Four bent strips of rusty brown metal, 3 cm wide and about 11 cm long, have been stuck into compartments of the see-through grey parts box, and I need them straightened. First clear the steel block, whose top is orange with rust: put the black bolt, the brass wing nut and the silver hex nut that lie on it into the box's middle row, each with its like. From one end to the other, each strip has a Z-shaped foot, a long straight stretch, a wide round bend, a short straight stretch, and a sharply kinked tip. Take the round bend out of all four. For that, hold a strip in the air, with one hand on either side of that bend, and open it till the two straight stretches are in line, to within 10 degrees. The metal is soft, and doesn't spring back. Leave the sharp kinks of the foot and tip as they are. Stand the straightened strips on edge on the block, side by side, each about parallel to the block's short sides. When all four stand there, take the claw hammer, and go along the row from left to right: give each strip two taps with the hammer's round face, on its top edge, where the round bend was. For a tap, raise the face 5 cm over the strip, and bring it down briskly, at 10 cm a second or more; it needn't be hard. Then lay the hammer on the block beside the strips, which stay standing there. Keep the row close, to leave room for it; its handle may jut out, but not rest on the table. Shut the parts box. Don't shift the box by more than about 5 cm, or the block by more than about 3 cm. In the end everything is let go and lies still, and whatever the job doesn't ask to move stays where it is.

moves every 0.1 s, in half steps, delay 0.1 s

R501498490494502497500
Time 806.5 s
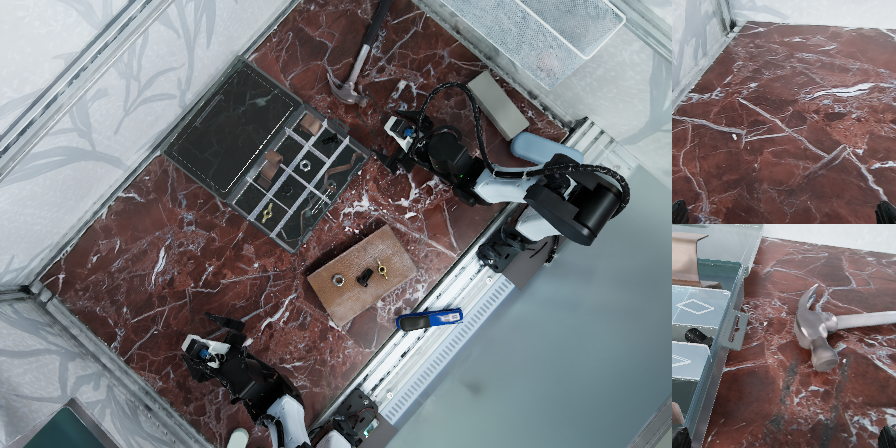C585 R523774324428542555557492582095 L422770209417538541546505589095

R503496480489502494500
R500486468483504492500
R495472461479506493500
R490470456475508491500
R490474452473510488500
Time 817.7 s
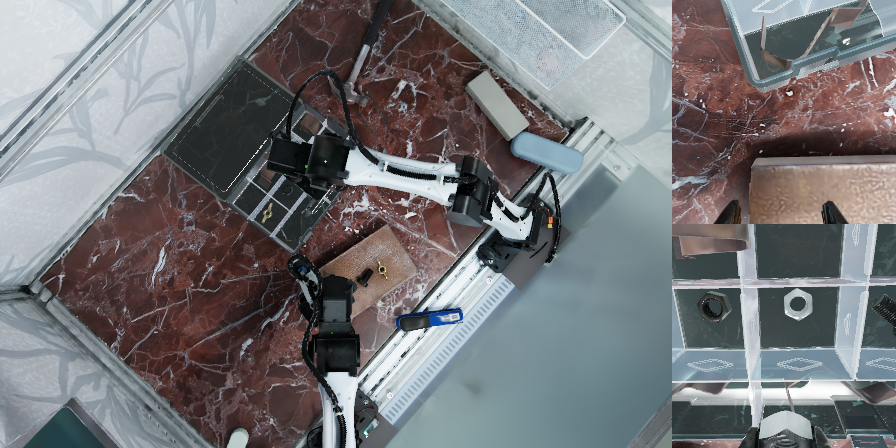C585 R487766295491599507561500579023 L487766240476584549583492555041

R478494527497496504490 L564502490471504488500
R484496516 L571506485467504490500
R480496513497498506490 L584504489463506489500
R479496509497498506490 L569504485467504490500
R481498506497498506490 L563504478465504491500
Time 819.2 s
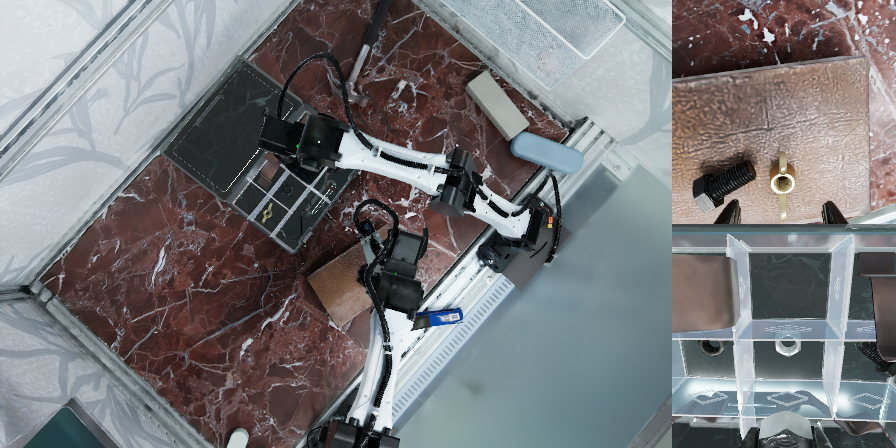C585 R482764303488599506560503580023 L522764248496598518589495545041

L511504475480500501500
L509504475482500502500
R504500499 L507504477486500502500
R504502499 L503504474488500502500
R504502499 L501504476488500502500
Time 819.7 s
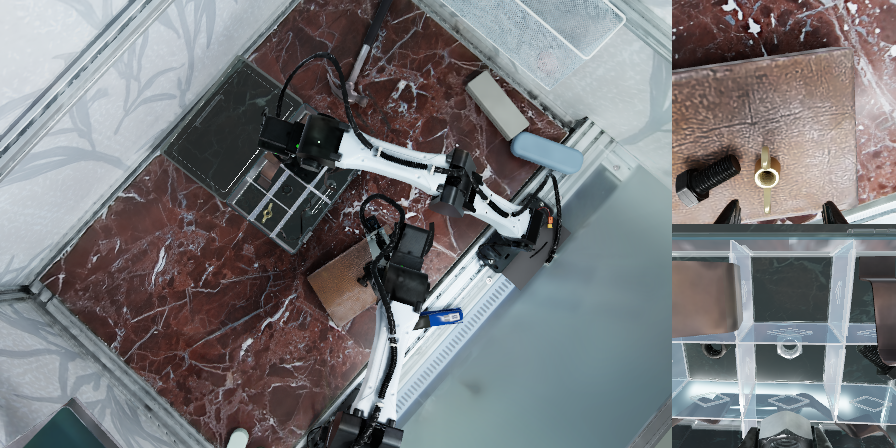C585 R481764303487599506560503580023 L525764248497599514589496545041

L499504476488500502500
L499504476488500502500
R500494500 L497504477487500504500
R500494500 L497504477489500505500
R500494500 L498504482490500503500
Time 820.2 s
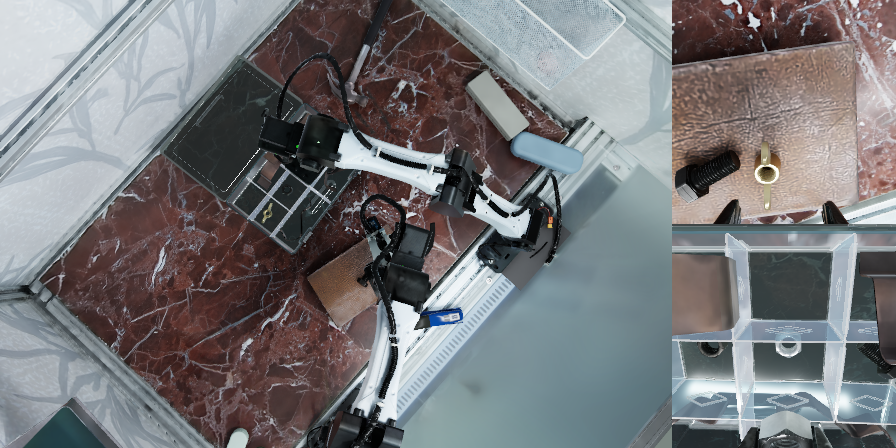C585 R482765303488599506560502580023 L525764248497599513589496545041

R500494500 L498502486494500503500
R500494500 L497502492
R500494500 L499500496
R500496500
R500496500
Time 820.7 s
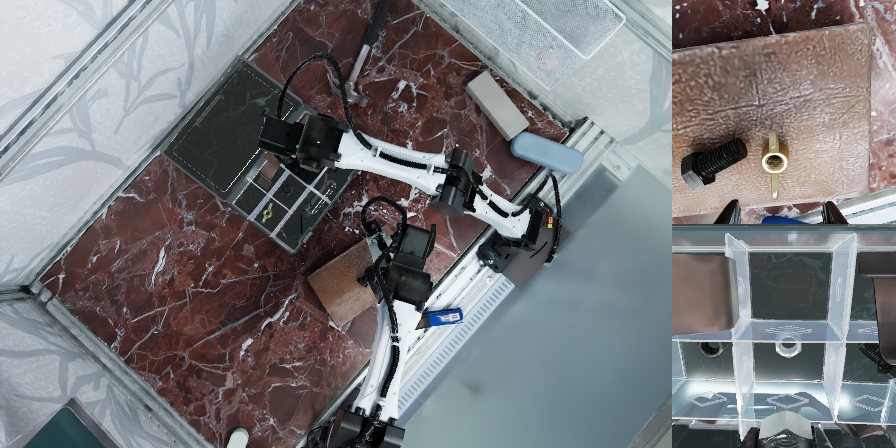C585 R482765303488599506560502580023 L525764245496600509590499545041

R500496500
R500496500
R498508500498500500490 L500504502502492500500
R498524502496502499490 L500508502502484498500
R496550501494504497490 L498518502503468496487
R497570504493504495490 L498526500503460496487
R495560505492504497490 L496526499503464496492
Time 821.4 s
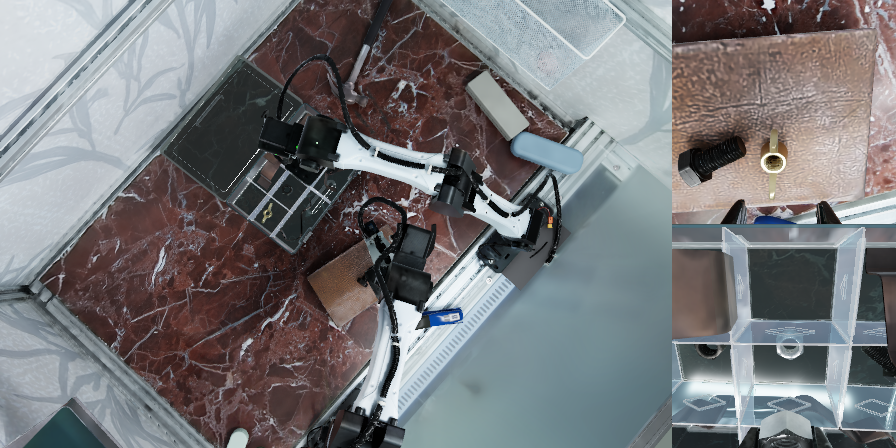C585 R482768302489599504560503580023 L525765245496600509585498552032

R491560507496504499490 L496532499502472498500
R489560507 L498532502502480498500
R494560503 L496530501502486498500
R492554503 L496530503502492500500
R492550503 L496530503
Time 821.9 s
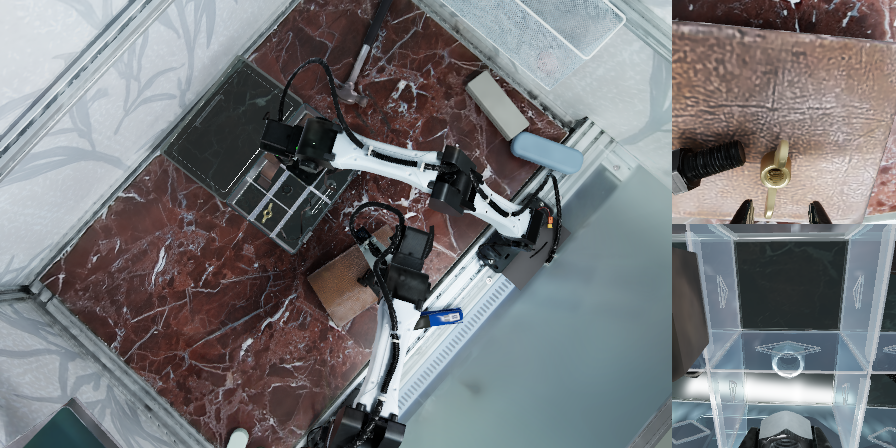C585 R482775303489599503561504579023 L525769245496599509577497564028

R494550503 L496530503
R498550502 L494530501
R498546502 L494526501
R500550502497504496490 L494526499
R500548500497504496490 L492526499
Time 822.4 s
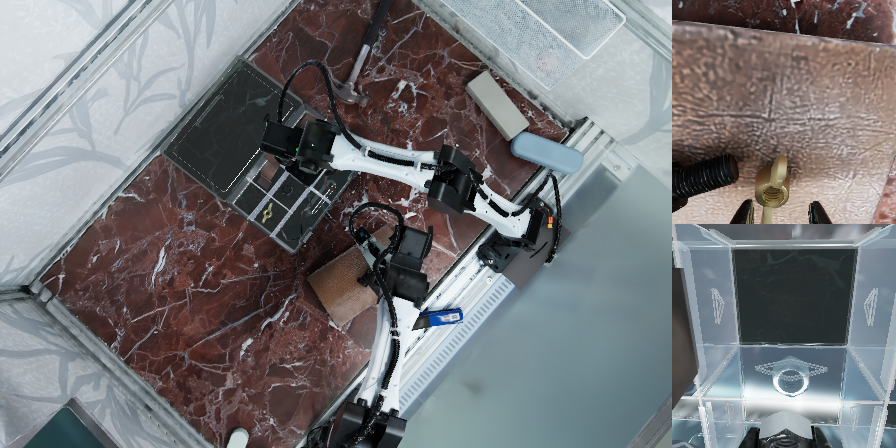C585 R480779303488599503561505579023 L525772246496599510576497564028

R502552500497504494490 L492528499
R504550501497502492490 L492524499
R504544501497502494490 L492522499
R506540501497504494490 L492522499
R504534501497504494490 L492522499
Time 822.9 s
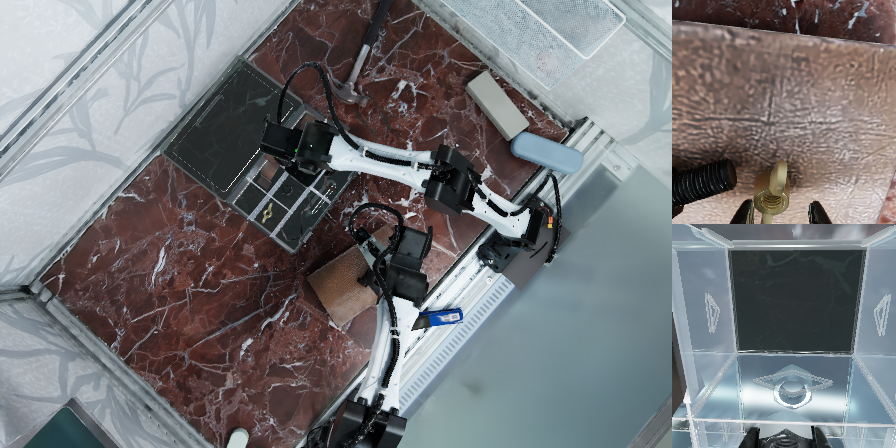C585 R480781303488599503561505579023 L525773246496599510576496564028

R506532501497504494490 L494522499
R506532501497502494490 L494522499
R504528501497502496490 L494522499
R504518501 L494522499
R502508500 L494522499
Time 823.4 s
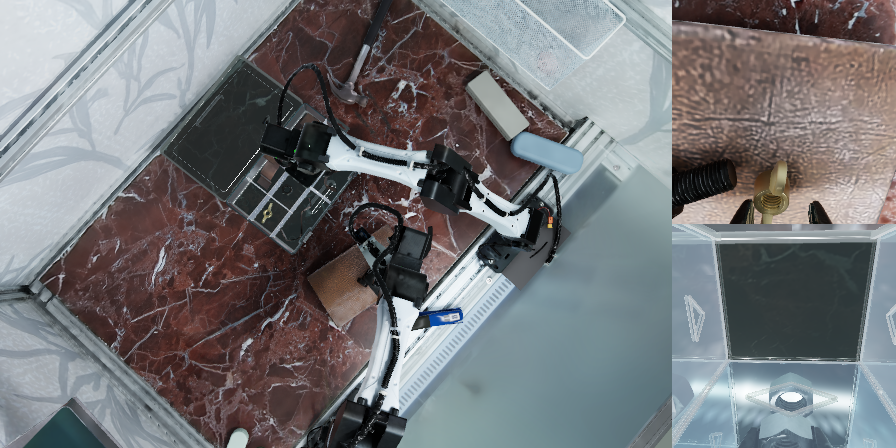C585 R480784303490599502561504579023 L525773245496599510576496564028

L494522499
L494522499
L494522499
L494522499
R502502500500500498514 L494522499498500502472
R500500500500500500510 L494522499498500502472
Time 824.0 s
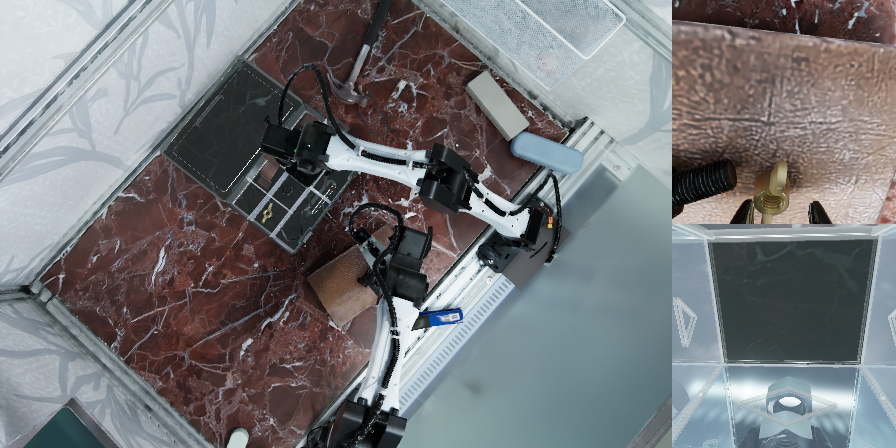C585 R481785303490600502561505579023 L525773245495599510576497565019

R500500500500500500508 L501522506500500498489
L501522504
L502522502
L504522503
L504522503
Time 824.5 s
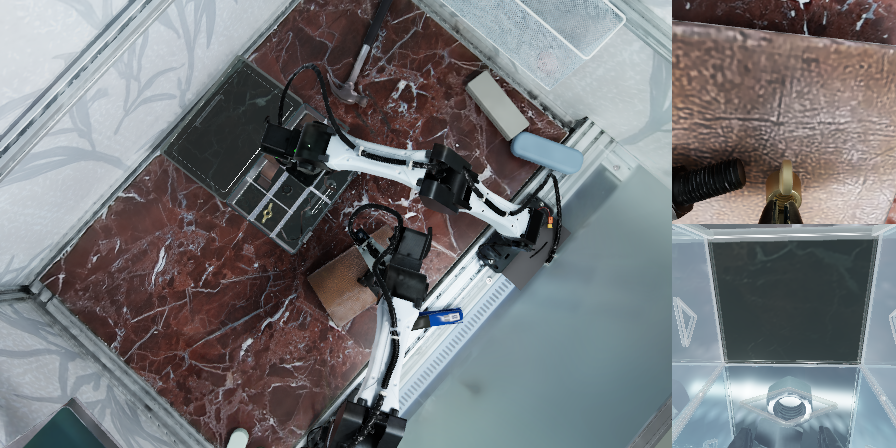C585 R481785303490600502561505579032 L524773245495599509576498565003

R504490499 L502510502
R506478499 L500498500
R512448498 L489470507499496494497
R517416496 L480444513501492492497
R517396496 L456436526508484487497
R514386498501498504500 L437438532512478485497
R514396498 L432450525512480485497
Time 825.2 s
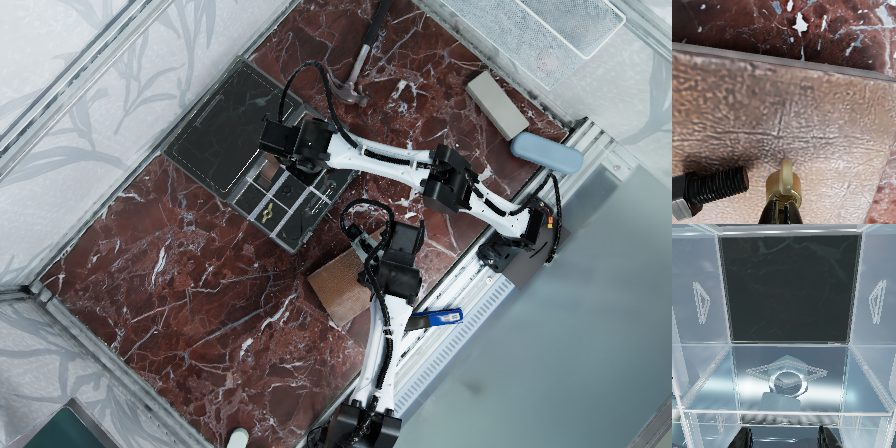C585 R481781303492600501562504579032 L522769248497599511574495568003

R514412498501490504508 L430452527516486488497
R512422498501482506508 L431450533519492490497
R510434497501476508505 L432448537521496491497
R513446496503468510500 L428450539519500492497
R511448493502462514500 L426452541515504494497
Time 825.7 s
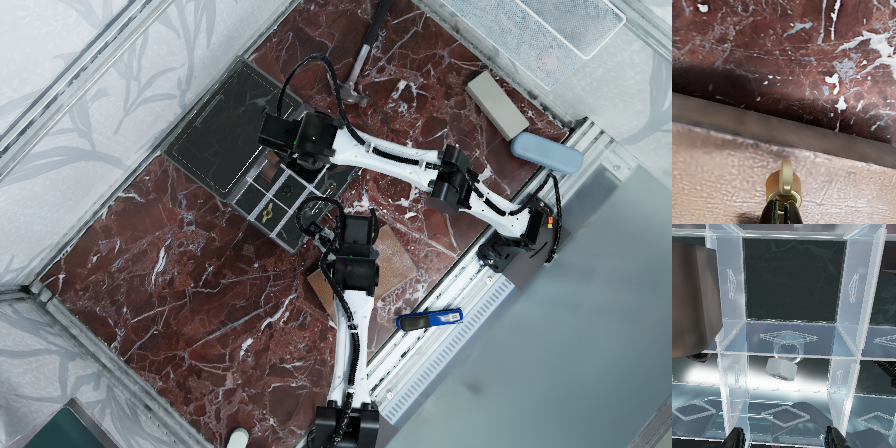C585 R482771303491600500557505582039 L504768252500599513562489578003

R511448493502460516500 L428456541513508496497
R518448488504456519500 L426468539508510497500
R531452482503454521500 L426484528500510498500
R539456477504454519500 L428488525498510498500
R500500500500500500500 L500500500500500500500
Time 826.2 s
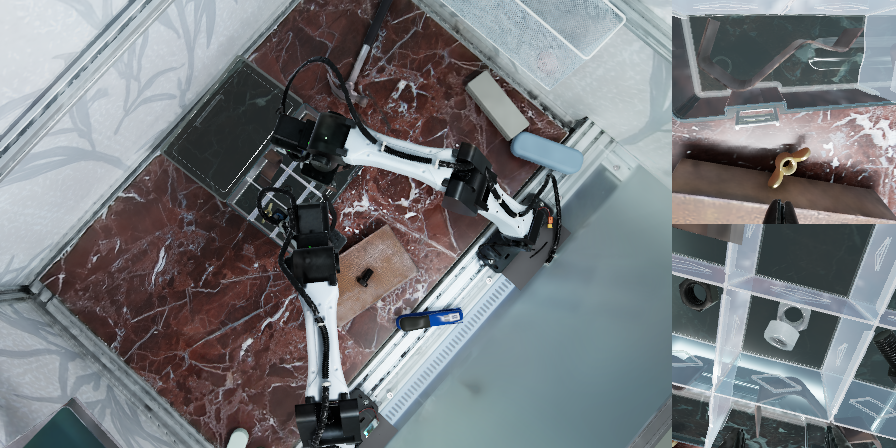C585 R490771300492600496538507592040 L488765261501598519560484578000

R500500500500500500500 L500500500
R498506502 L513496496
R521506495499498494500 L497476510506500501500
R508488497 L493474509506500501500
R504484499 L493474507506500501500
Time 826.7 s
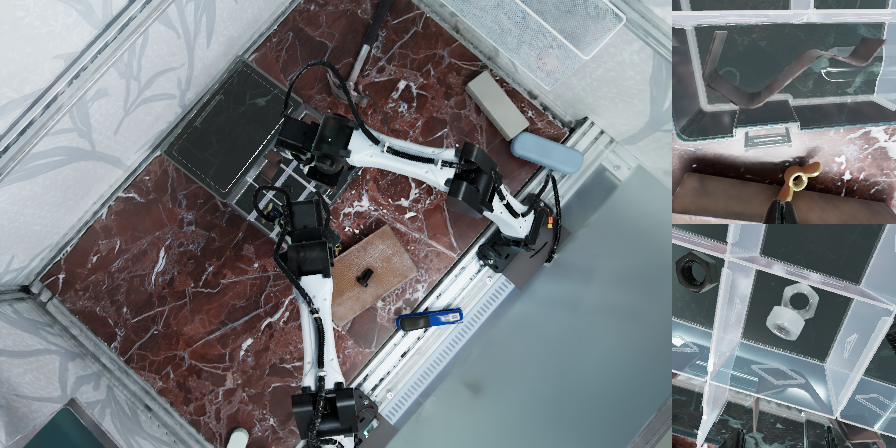C585 R491773299492600495536508593040 L487768260501599517561486578000

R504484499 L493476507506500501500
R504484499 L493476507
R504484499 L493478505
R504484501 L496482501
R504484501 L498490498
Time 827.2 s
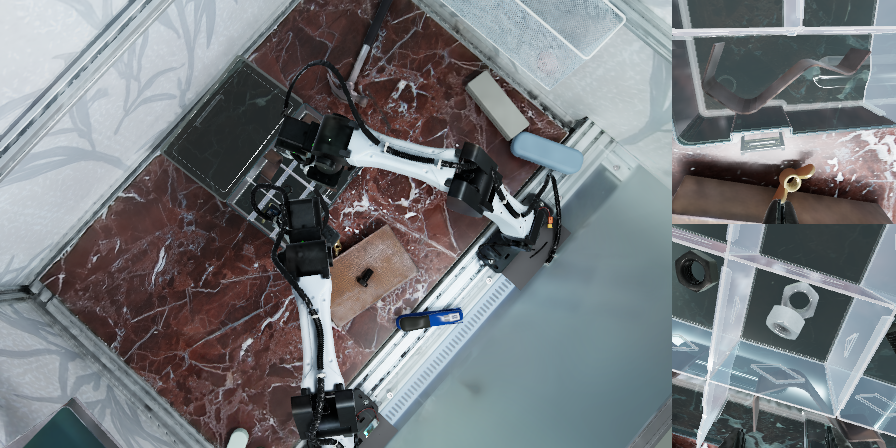C585 R491773299493600494536508593040 L486766262501598519560485578000

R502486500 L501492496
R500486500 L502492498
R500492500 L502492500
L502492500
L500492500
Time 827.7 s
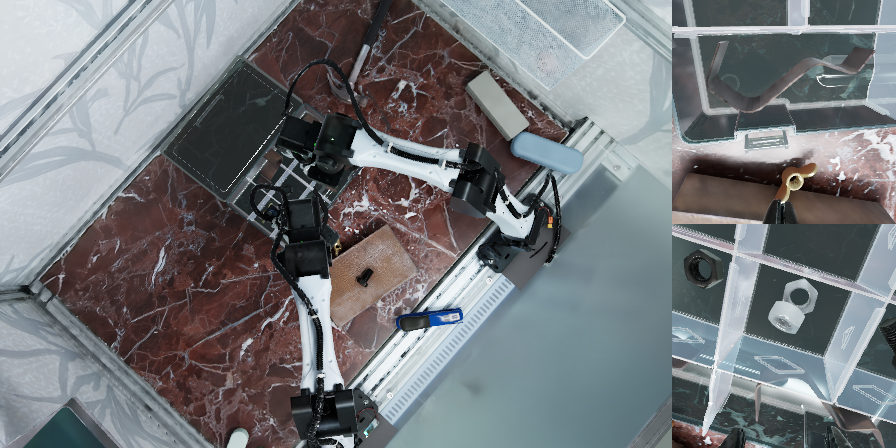C585 R492770299491599495535508593040 L486766261501598518560485578000

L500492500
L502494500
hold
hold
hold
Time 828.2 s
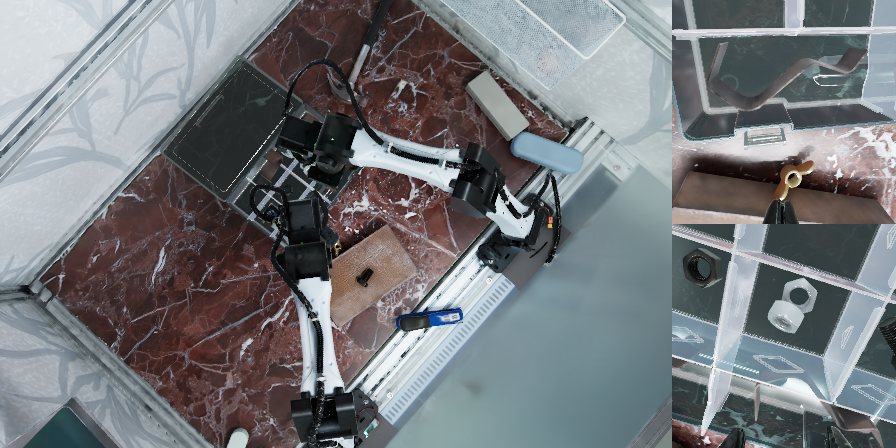C585 R492770299492600495535508593040 L486765261501598519561484578000

R516500502500494500500 L502502500500502498535
R532496502500486500500 L502504500502504498535
R556488503502478502500 L508506499503510496523
R566474507503472506500 L513510496503514496500
R574470508503466508500 L517516494503516496500
R543476508503474508500 L513516496503512496500
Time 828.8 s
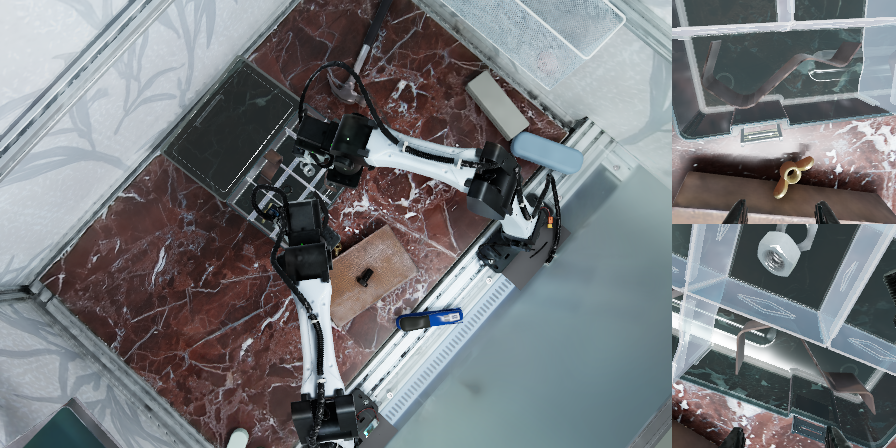C585 R503770299496600494526507596040 L487765261502598520564483575034

R544484504503472506500 L517516494498514498500
R551492499501470504500 L521516495496516497500
R575494494500466500500 L526520489492518497500
R559486498502472502500 L524522487492516497500
R555482495501470504500 L530526486486516498500
